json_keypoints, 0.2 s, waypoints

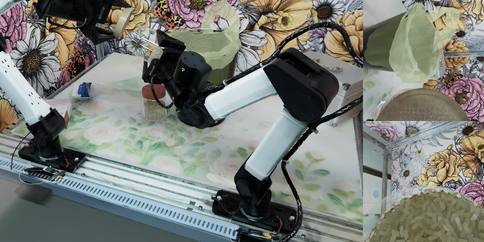R 169 28 331, 65 69 32, -6 46 -89, 80. L 144 109 399, 81 -42 -41, 23 -42 88, 79. Camera -580 -327 668, 77 29 -57, 35 -94 0
{"right": {"points": [90.8, -54.9, 292.8, 171.7, 5.0, 375.1, 166.0, 51.0, 286.3]}, "left": {"points": [47.2, 158.9, 449.0, 155.7, 88.0, 442.8, 132.6, 129.1, 356.0]}}

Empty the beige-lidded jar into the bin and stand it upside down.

{"right": {"points": [91.1, -55.4, 298.8, 171.5, 11.3, 364.9, 168.3, 40.1, 313.1]}, "left": {"points": [46.7, 162.0, 445.8, 151.4, 102.7, 418.2, 137.6, 129.8, 368.8]}}
